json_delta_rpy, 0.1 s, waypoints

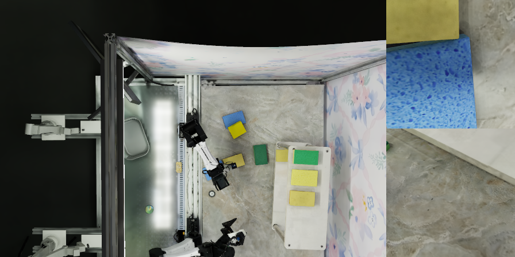R 248 -205 179, 71 48 -51, 56 -83 0, 92. L 132 71 67, 9 -18 -98, 29 -94 20, 92. Camera 5 357 2005, 0 -2 -100, 100 0 0

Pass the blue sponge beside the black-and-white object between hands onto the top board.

{"right": {"position": {"x": -0.1, "y": 0.9, "z": 0.0}, "rotation": {"roll": 0.2, "pitch": -0.1, "yaw": 0.1}, "grip": 1.00}, "left": {"position": {"x": -0.4, "y": 3.3, "z": 1.1}, "rotation": {"roll": 0.8, "pitch": 0.4, "yaw": 0.5}, "grip": 1.00}}
